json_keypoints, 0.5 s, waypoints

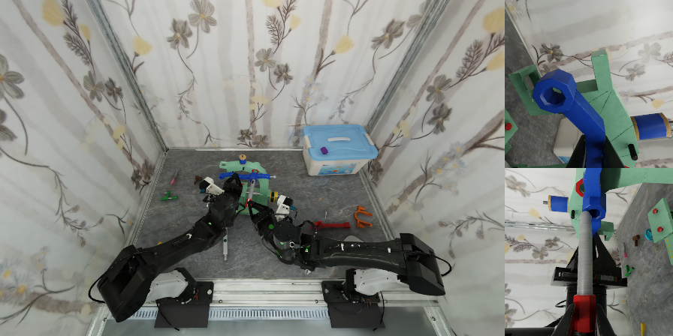R 212 62 281, 82 57 -9, -1 -14 -99, 18. L 343 124 265, 99 -12 -4, 1 -23 97, 14. Camera -126 60 897, 63 0 -78, 0 -100 0
{"right": {"points": [113.4, -6.4, 291.4, 212.0, 64.1, 299.5, 211.5, 58.9, 261.8]}, "left": {"points": [223.6, 138.6, 269.4, 342.8, 120.0, 281.1, 342.5, 127.8, 248.4]}}

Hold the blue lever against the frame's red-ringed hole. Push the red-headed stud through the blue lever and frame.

{"right": {"points": [110.4, -6.2, 290.7, 209.0, 63.2, 291.9, 208.7, 59.9, 268.0]}, "left": {"points": [222.8, 138.1, 281.1, 341.6, 120.1, 289.1, 341.9, 124.6, 269.6]}}
